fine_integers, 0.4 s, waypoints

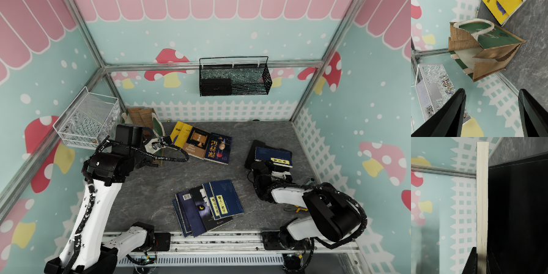R 334 -290 115, 80 -52 -29, -33 3 -94, 9. L 267 278 351, 73 7 -68, -61 -38 -69, 59. Camera -129 47 890, 64 0 -77, -1 -100 0
33425,-29015,11487,-11956,18477,-14876,898,26681,27818,35078,-21026,13557,-8519,5923

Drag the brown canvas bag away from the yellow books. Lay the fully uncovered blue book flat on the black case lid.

33973,-29568,13615,-10250,18279,-15076,0,26678,27826,35074,-21006,13580,-8504,5980
